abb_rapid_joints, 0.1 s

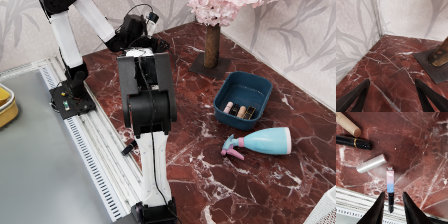R joints 69 104 74 -56 6 44, 145 8 69, 13 3 -99, 40 -92 2, 39. L joints 0 87 23 40 -18 -7, 379 353 90, 86 30 -40, 32 -95 -3, 93. Camera -127 -553 738, 36 59 -72, 85 -52 0
T_ROB_R: MoveAbsJ [68.8,103.9,74.4,-56.2,6.3,44.3], vmax, fine, tool0;
T_ROB_R: g_MoveTo 38.8;
T_ROB_L: MoveAbsJ [0.1,87.4,22.9,39.7,-17.9,-6.8], vmax, fine, tool0;
T_ROB_L: g_MoveTo 92.6;

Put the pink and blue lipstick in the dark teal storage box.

T_ROB_R: MoveAbsJ [70.5,103.7,72.5,-53.2,7.0,46.6], vmax, fine, tool0;
T_ROB_R: g_MoveTo 39.9;
